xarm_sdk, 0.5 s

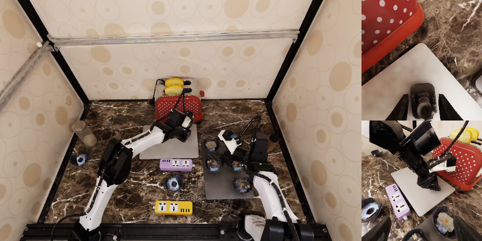R 294 -213 189, 59 74 -31, 78 -62 0, 83. L 467 -95 44, 46 -40 -79, -66 -76 1, 41. Camera -110 -72 903, 61 0 -79, -4 -100 -3
right.set_servo_cartesian([293.7, -212.8, 189.4, -179.2, -71.7, 50.8])
right.set_gripper_position(760)
left.set_servo_cartesian([466.8, -94.9, 43.8, 179.4, -37.6, -40.6])
left.set_gripper_position(375)

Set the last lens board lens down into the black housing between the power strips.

right.set_servo_cartesian([289.4, -193.0, 195.4, -204.5, -72.4, 74.1])
right.set_gripper_position(684)
left.set_gripper_position(29)
